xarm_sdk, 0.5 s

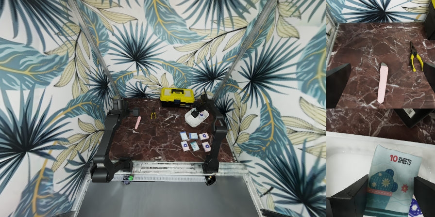R 494 -291 82, 30 17 -94, 71 -70 10, 46. L 354 302 285, 76 -2 -64, -1 -100 2, 86. Camera -95 40 891, 61 0 -79, 2 -100 1
right.set_servo_cartesian([493.7, -291.1, 82.2, 174.0, -19.3, 47.5])
right.set_gripper_position(455)
left.set_servo_cartesian([354.2, 301.8, 285.3, 178.4, -49.9, 0.7])
left.set_gripper_position(850)

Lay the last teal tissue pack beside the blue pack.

right.set_servo_cartesian([495.2, -291.8, 113.8, 174.0, -19.2, 47.5])
right.set_gripper_position(416)
left.set_servo_cartesian([354.2, 301.6, 285.4, 178.2, -50.0, 0.9])
